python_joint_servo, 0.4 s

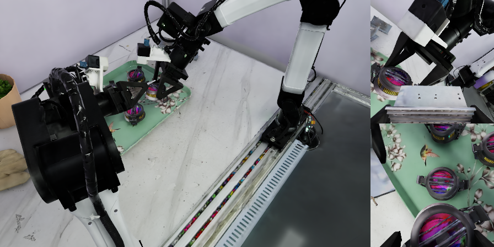R joints 20 92 59 -26 -28 -21, 327 -91 111, 26 60 -76, 79 -58 -19, 71. L joints -22 106 54 27 73 -18, 313 1 173, -12 -99 -10, -75 2 66, 75. Camera -127 331 648, 43 -51 -75, -76 -65 1
right.servo_j([0.342, 1.608, 1.037, -0.456, -0.491, -0.367])
right.gripper.move(0.071)
left.servo_j([-0.381, 1.853, 0.949, 0.474, 1.272, -0.316])
left.gripper.move(0.075)

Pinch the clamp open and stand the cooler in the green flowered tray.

right.servo_j([0.296, 1.595, 0.917, -0.241, -0.282, -0.259])
right.gripper.move(0.030)
left.servo_j([-0.439, 1.865, 0.838, 0.927, 1.221, -1.012])
left.gripper.move(0.034)
